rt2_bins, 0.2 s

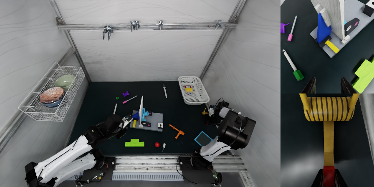R 268 -477 28, 20 -6 -98, -31 -95 -1, 15. L 184 149 164, 57 -36 -74, -73 -63 -26, 41. Camera -134 37 862, 65 1 -76, 0 -100 -1

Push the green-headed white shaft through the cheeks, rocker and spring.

0 113 151 154 138 134 149 255 146 159 110 118 138 174 142
